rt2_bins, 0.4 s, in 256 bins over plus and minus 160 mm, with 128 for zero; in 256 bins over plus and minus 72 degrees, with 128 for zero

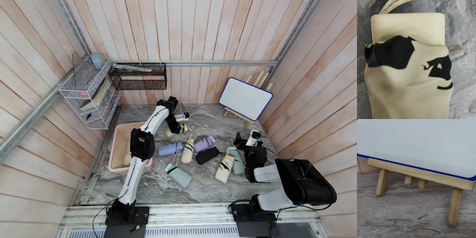R 364 -351 129, 97 -23 -9, -23 -97 -2, 85. L 476 69 64, 7 -26 -96, -94 -34 2, 78. Camera -49 62 800, 63 -1 -77, -2 -100 0

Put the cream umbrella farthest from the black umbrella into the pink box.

0 128 128 128 128 128 128 0 129 126 118 128 128 128 21
